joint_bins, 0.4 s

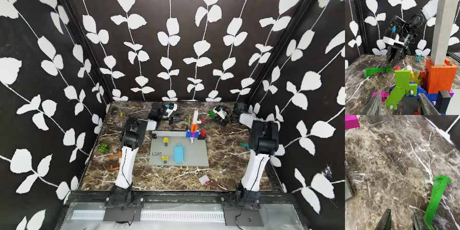R joints -6 123 85 -23 -41 -55, 502 -253 76, 45 61 -65, 84 -54 7, 25. L joints -18 135 84 49 74 0, 454 -7 159, -2 -100 0, -100 2 5, 46. Camera -124 59 883, 63 0 -77, 1 -100 1

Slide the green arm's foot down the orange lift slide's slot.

124 122 86 196 142 187 68 128 129 128 129 129 128 130
